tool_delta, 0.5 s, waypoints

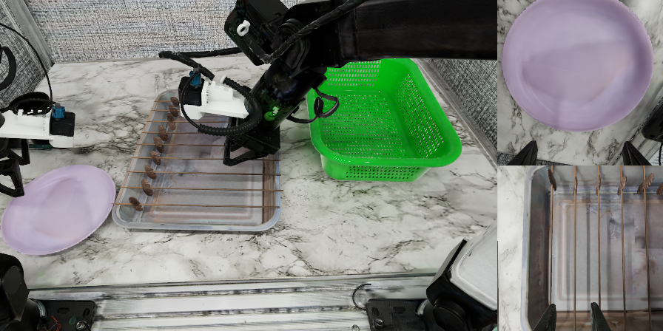R -35 354 341, -52 85 2, 5 1 100, 26. L -377 371 319, -1 100 -2, 33 -2 -95, 67. Camera 500, -2 75 66, 100 2 0

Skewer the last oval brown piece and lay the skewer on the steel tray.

R497504475501502499501 L500501500500501500501
